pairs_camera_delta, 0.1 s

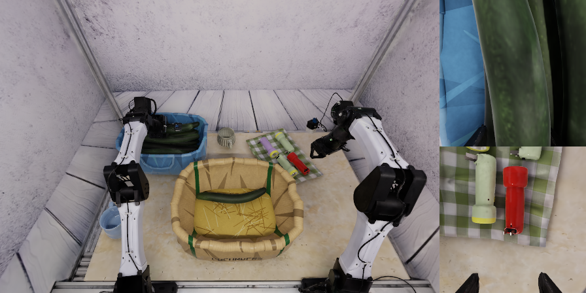R 397 27 811, -11 48 87, 89 -33 30, 48. L -255 -84 953, 25 3 97, -2 100 -2, 45. Camera 803, -1 -66 -75

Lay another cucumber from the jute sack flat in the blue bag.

R: position x=+0 y=+0 z=+0 grip=-1 | L: position x=-1 y=+6 z=-58 rotation rx=-3.3 ry=-0.7 rz=-0.2 grip=-1
